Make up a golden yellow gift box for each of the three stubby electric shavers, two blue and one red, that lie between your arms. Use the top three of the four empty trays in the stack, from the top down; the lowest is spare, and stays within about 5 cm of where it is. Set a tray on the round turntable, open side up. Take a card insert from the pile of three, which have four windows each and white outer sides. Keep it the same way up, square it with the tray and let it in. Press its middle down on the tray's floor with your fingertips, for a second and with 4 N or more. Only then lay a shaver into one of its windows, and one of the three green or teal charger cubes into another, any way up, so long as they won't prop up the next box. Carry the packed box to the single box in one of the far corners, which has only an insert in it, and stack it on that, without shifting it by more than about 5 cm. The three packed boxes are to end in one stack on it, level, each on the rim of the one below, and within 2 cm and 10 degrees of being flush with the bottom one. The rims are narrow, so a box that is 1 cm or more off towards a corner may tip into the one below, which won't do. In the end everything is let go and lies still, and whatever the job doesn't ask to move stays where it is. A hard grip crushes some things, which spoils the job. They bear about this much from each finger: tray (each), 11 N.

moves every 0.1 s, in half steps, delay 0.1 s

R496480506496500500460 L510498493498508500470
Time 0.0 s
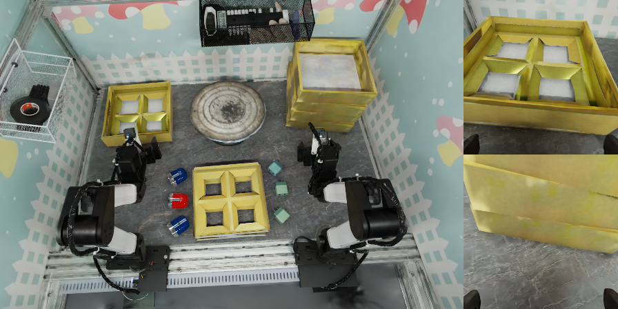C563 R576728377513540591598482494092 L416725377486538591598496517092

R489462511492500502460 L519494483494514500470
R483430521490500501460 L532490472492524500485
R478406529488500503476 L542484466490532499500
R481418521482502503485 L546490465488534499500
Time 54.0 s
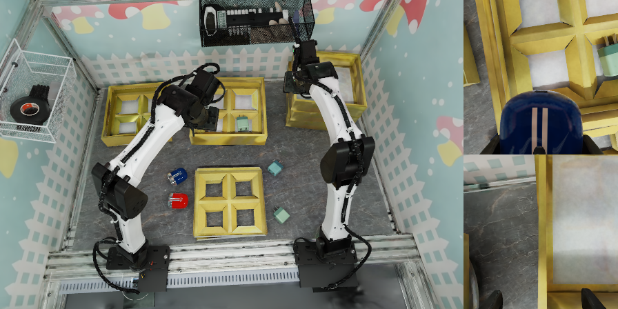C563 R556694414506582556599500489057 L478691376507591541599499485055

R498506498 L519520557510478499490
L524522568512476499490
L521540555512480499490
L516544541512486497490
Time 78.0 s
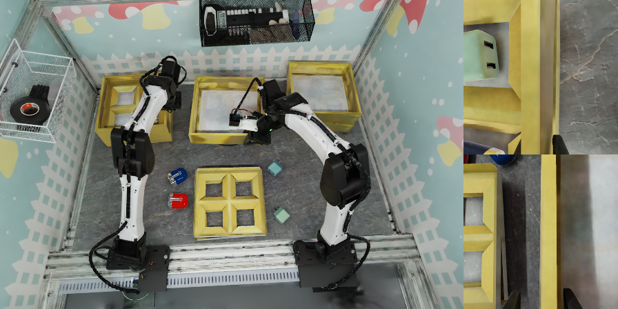C563 R511708369446584503502498600028 L435727418477590538597521511015

R551412493 L502500504
R543434487496500500500 L502502504
R554458469494506498500 L502502504
R567476454492510498500 L502502504
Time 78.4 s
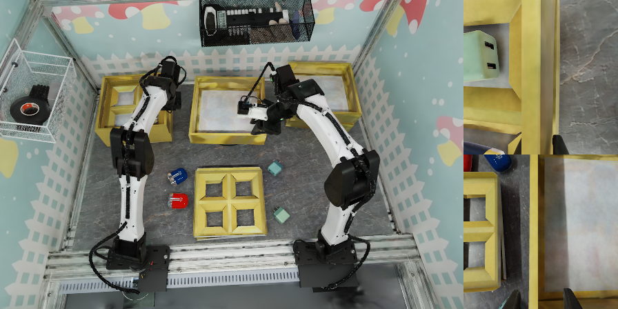C563 R517695371445583507504494600028 L435727418477589538597520512015

R580482445492514496500 L502500504
R583496447494518496500 L502500504
R581514449496518494500 L500500504
R579532451494520492500 L502500504
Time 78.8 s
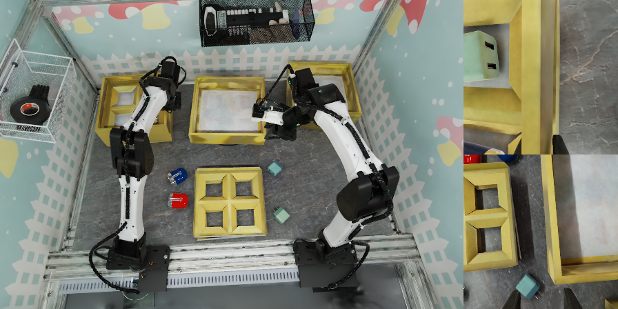C563 R529690362446584510511495599028 L435727418477589539597520512015

R558528471496514494500 L502502504
R555530477498514494500
R560536476500516494500
R572546464498520492500
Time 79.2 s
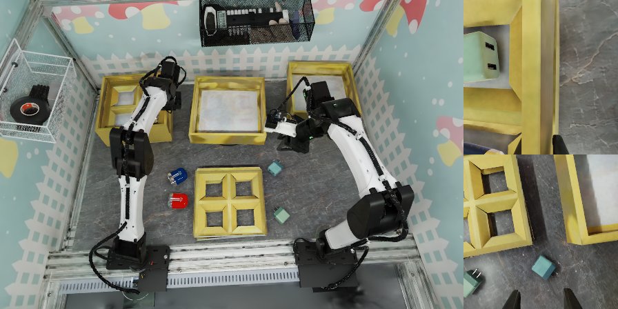C563 R538694354449585511519499598028 L435727418477589540597520512015

R557530477500516492500
R555530481502514492500
R559536480500514492500
R572550464498518492500
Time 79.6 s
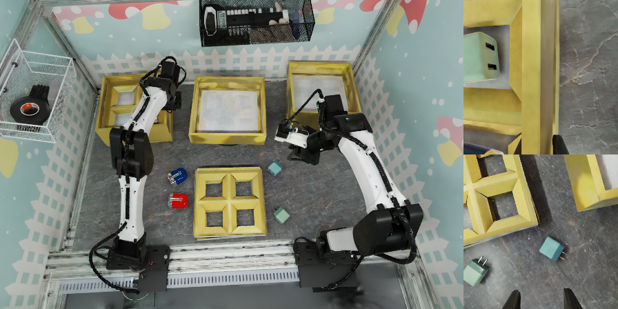C563 R546698348452586515527499596028 L435727419477589540597520512015

R556536475500514492500
R554536473500512492500
R558538473500514492500
R572550462496518492500
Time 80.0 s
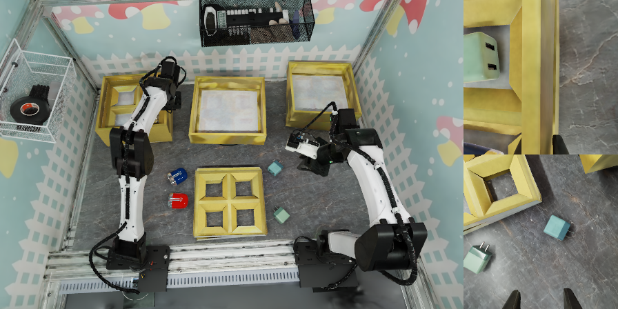C563 R555703342455587519535498594028 L435727419477589540597520512015

R556538471496512494500
R550534473496510494500
R546534473496508494500
R548538467494510494500
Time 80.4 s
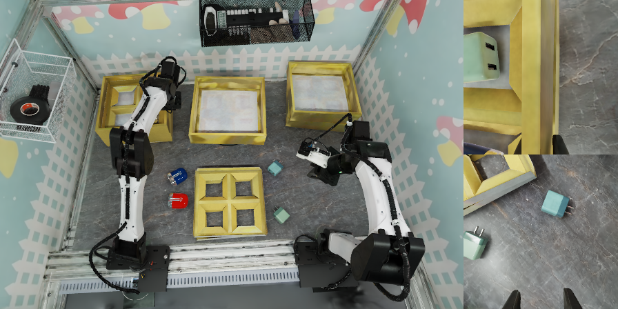C563 R563708338459588522543497590028 L435727419477589540597520512015

R544532469494508494500
R536528472494506496500
R525524479494502496500
R519522479492502498500
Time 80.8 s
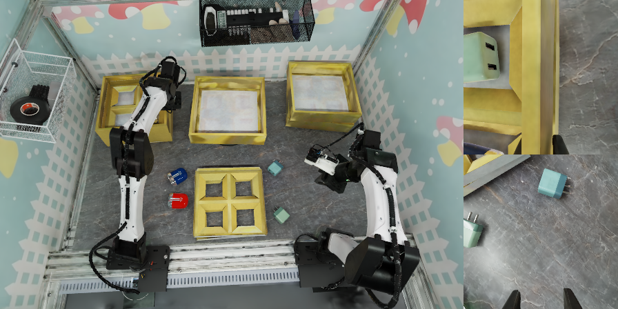C563 R569711334462589525548496587028 L435727419477589540597520512015

R517522481492502498500
R519522479492504498500
R519522477492504498500
R519520477492504498500
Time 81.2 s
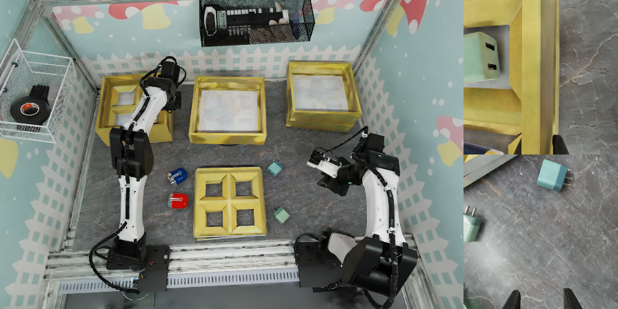C563 R572712333463589526550496587028 L435727419477589540597520512015

R519522477492504498500
R515520479492502498500
R511518483492502500500
R507514486492500500500
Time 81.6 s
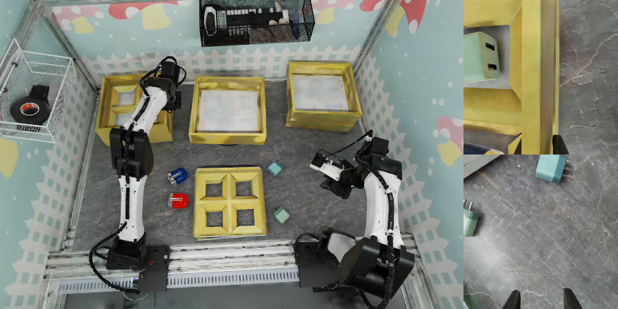C563 R574713331464589526551495586028 L435727419477589540597520512015

R505514486492500500500
R503514488492500500500
R503514488492502500500
R503512488492502500500
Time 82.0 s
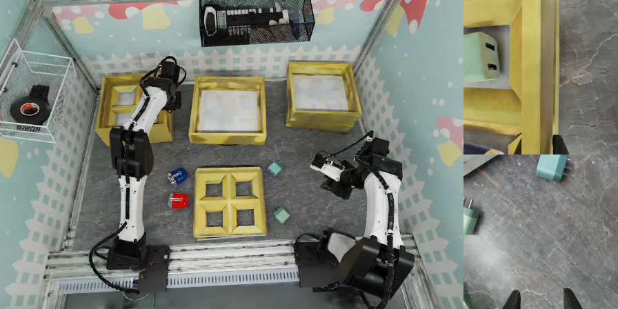C563 R574714331464590526551496586028 L435727419477589540597520512015

R502508492494502502500
R502506496
R500504498
hold
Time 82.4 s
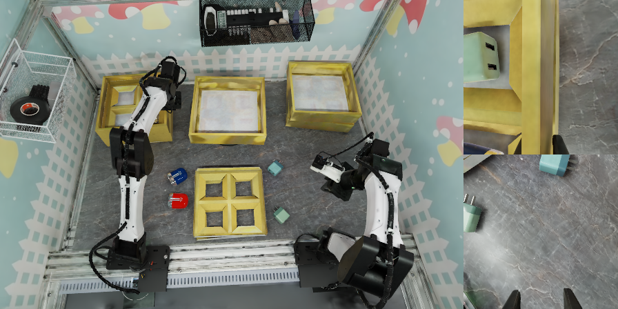C563 R574715330464590524551498586028 L435727419477589540597520512015

hold
hold
L500500500500500500516
L500500500500500500516
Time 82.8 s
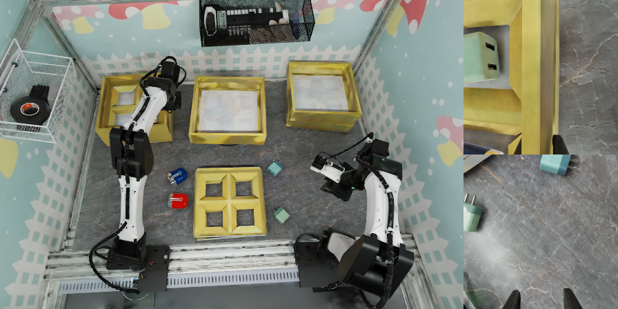C563 R574715330464590523551498586028 L435727419477589540597520512021

L500500498500500500509
L498502496
L500502496
L498502494
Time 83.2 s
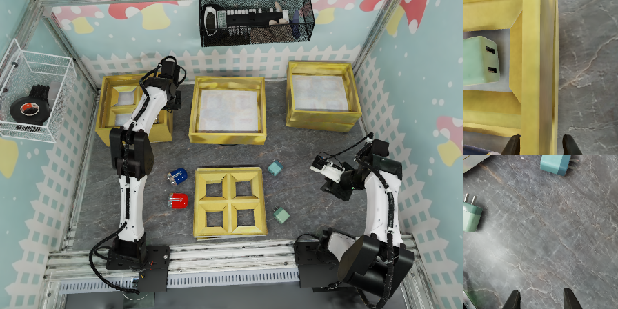C563 R574715330464590523551499586028 L435727419477588541597520512030

L503482486
L507460478500500500500
L512426469502500500500
L514396461506498500500
L517378443508510498500
L516374429508520496500
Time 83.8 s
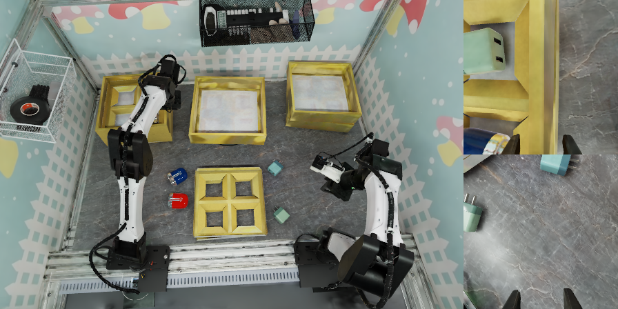C563 R574715330464590523551499586028 L436721416478589540597519512030

L509404410506532494500
L506438406502544494500
L506472436502538496500
L515484449504542494500
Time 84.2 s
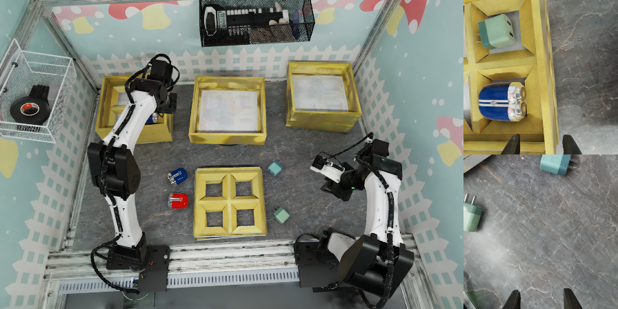C563 R574715330464590523551499586028 L437707401486589544599516499030

L513490449506546494500
L509492452504538494500
L513480451508540494500
L521478449512544493500
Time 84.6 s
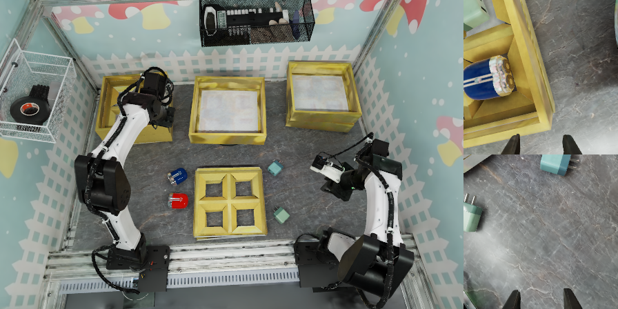C563 R574715330464590523551499586028 L439709391496590543597514481030

L519488449508540494500
L525490443506542492500
L529490444508544493500
L527496450506540494500
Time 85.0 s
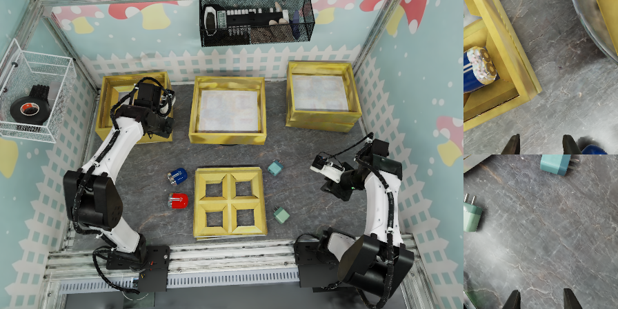C563 R574715330464590523551499586028 L441709381507589544592511463030

L532496442506542494500
L540496440506546492500
L537498446504542492500
L544498443504544492500
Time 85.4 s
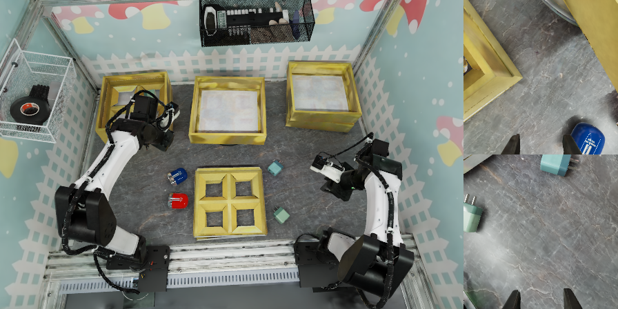C563 R574715330464590523551499586028 L444711370518589541584509446030

L552500437504548492500
L548504441502544492500
L552502437502546492500
L554504435502548492500
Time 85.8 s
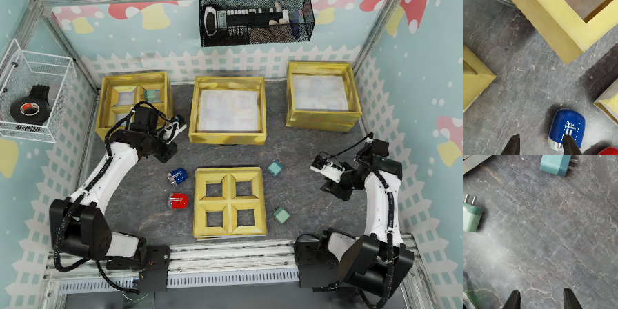C563 R574715330464590523551499586028 L449713362526589538574507433030

L550506437500542494500
L554506433500544492500
L556506429498546492500
L552508435498542494500
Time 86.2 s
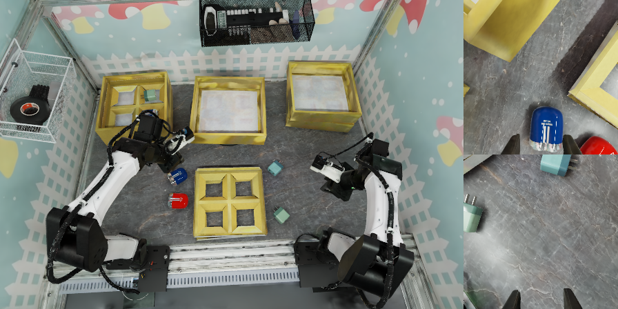C563 R574715330464590523551499586028 L456714354534588532560506420030

L554510431496544494500
L557512425496544494500
L550512429496540494500
L551512425494542492500
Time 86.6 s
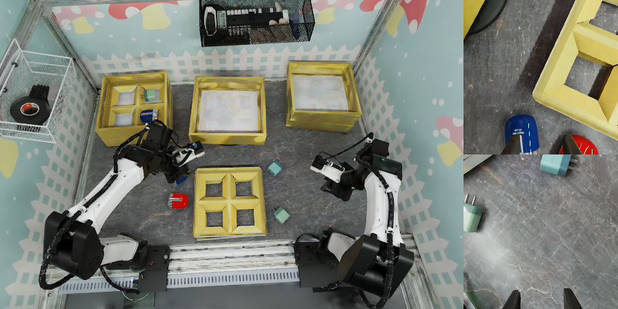C563 R574715330464590523551499586028 L464717345541588524543505410030

L553512425494544492500
L548510431494540494500
L546512433494538494500
L540510440496534494500
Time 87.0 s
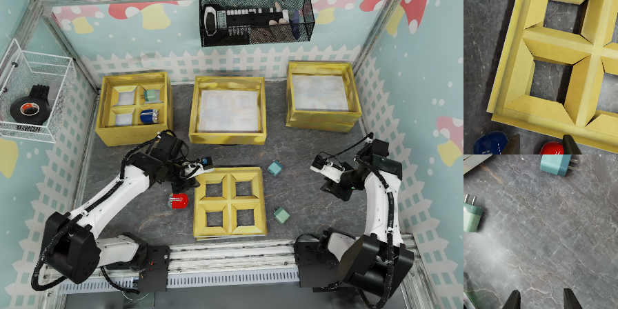C563 R574715330464590523551499586028 L472720334546588513523502403030

L537512444496530494500
L535508452496528492500
L528502466498522492500
L524504475498516492500
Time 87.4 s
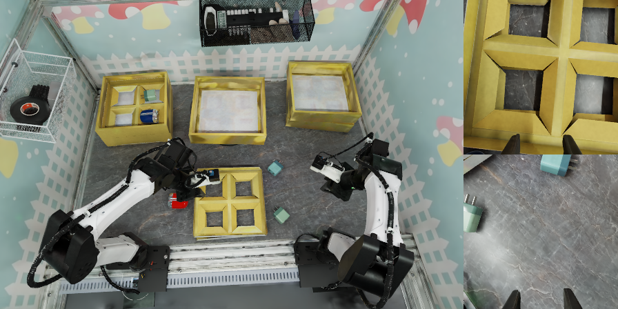C563 R574715330464590523551499586028 L476722328547588506513500401030

L521508479498514494500
L519512479498512494500
L519512481498512494500
L519514481496512494500
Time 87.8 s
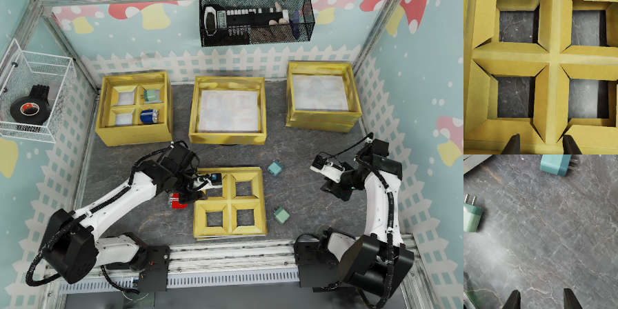C563 R574715330464590523551499586028 L478724326548588505508501400030

L519512483496510496500
L519510483496510496500
L515508485496508496500
L511506489496506496500
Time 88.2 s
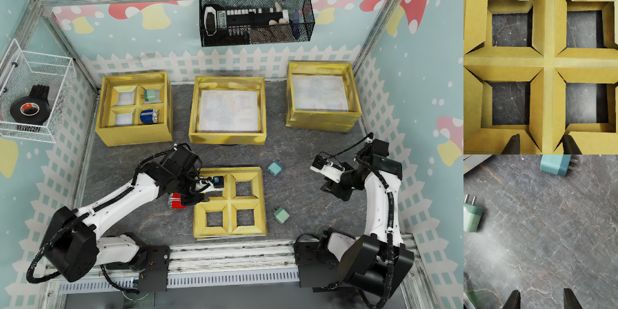C563 R574715330464590523551499586028 L480725325549587504505501400030

L507504488496506496500
L507504488496506496500
L507504488494506496500
L507502488494506496500
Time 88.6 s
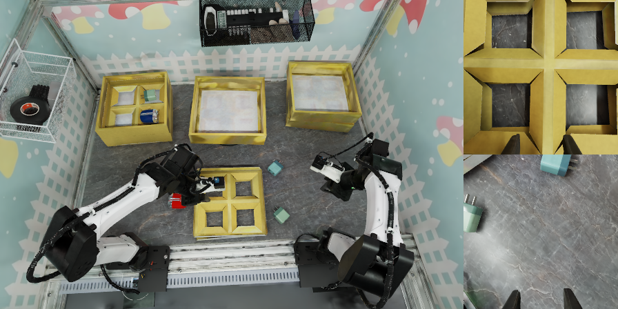C563 R574715330464590523551499586028 L480726325549587504505501400030

L505502490496504498500
L502500492
L500500494
L500500496
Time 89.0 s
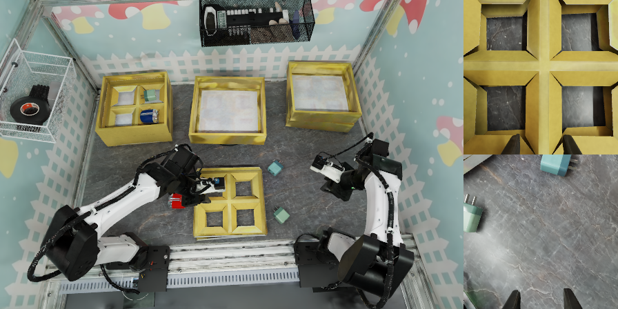C563 R574715330464590523551499586028 L481726324550587501504499400030

hold
hold
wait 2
L500500500500500500532
L500500500500500500532
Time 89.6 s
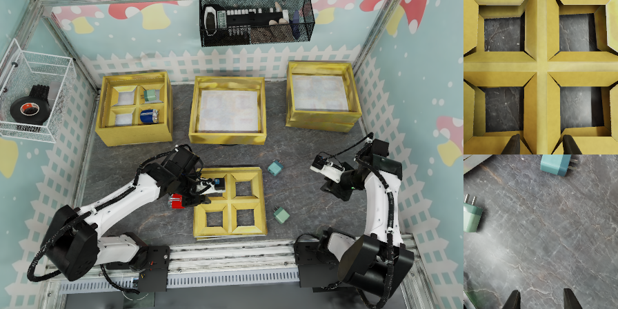C563 R574715330464590523551499586028 L481726324550587501503499400045

L500500500500500500517
hold
hold
hold
